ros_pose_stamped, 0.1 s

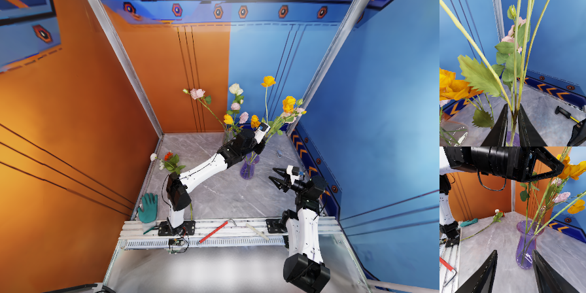R 198 -219 252, 57 82 -1, 82 -57 1, 55. L 335 -173 377, 59 -79 -19, -81 -59 -6, 16. Camera -133 59 878, 64 -1 -77, -2 -100 -1
right_pose: {position: {x: 0.1980, y: -0.2194, z: 0.2519}, orientation: {x: -0.631, y: -0.331, z: -0.623, w: 0.323}}
right_gripper: {position: 0.0555}
left_pose: {position: {x: 0.3346, y: -0.1735, z: 0.3773}, orientation: {x: 0.680, y: -0.364, z: 0.577, w: 0.268}}
left_gripper: {position: 0.0162}

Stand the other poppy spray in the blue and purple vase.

right_pose: {position: {x: 0.1979, y: -0.2194, z: 0.2519}, orientation: {x: -0.630, y: -0.332, z: -0.623, w: 0.323}}
right_gripper: {position: 0.0554}
left_pose: {position: {x: 0.3230, y: -0.1638, z: 0.3870}, orientation: {x: 0.654, y: -0.354, z: 0.611, w: 0.272}}
left_gripper: {position: 0.0000}
